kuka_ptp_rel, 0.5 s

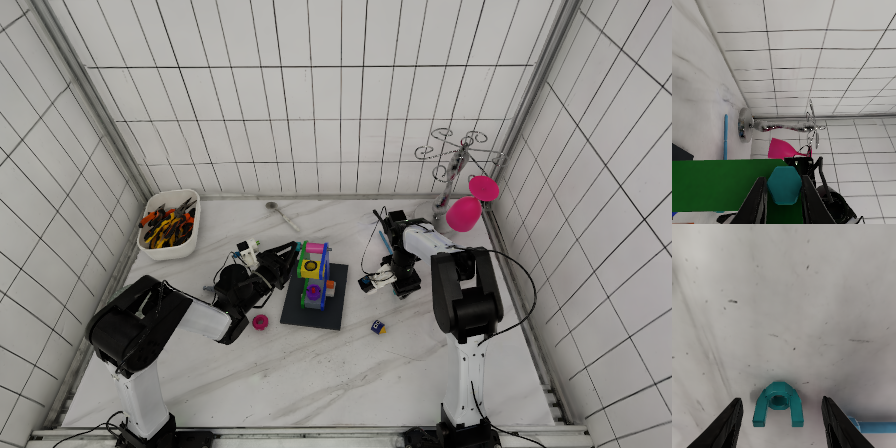R joints 11 120 86 -56 0 -98, 384 -229 27, 1 0 -100, 94 34 1, 61. L joints -30 109 38 72 7 -89, 408 47 169, 80 -60 2, -2 0 100, 23. Camera -126 -65 893, 65 0 -76, 0 -100 -1

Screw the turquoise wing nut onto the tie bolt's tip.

R: PTP_REL {A1 0.06, A2 -0.05, A3 0.10, A4 -0.10, A5 0.02, A6 0.02}
R: GRIP(61.5)
L: PTP_REL {A1 -0.42, A2 0.55, A3 0.32, A4 0.57, A5 0.01, A6 -0.03}
L: GRIP(0.0)
